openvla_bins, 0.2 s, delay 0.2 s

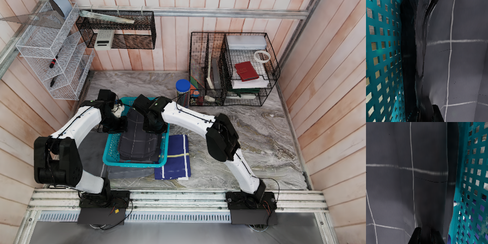R -131 39 940, -19 34 92, 98 12 16, 9. L -270 37 938, 19 35 92, 98 -9 -17, 9. Camera 909, 1 -53 -85

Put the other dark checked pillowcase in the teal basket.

128 128 128 128 128 128 0 128 128 128 128 128 128 0
